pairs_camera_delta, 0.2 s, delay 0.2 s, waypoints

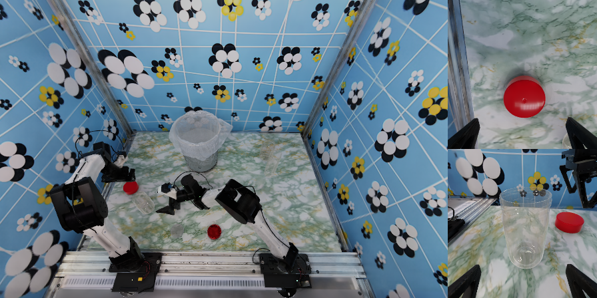R -300 245 859, -97 24 5, -16 -75 64, 92. L -492 150 905, 0 47 88, 100 -2 1, 92. Camera 887, 0 -63 -78

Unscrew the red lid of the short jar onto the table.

R: position x=+0 y=-4 z=-5 rotation rx=-0.2 ry=-0.4 rz=+0.2 | L: position x=+0 y=+0 z=+0 rotation rx=+0.2 ry=+0.0 rz=+0.2 grip=+1
